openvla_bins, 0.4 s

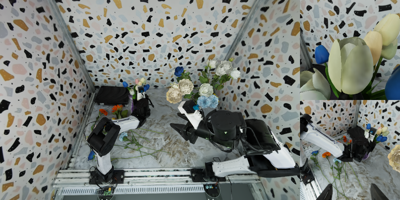R 105 80 482, -71 -17 68, 60 -65 46, 51. L -86 -56 851, -32 -75 58, 94 -21 25, 3. Camera 881, 1 -64 -76

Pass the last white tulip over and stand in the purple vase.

128 128 128 128 128 128 140 128 128 129 128 128 128 0
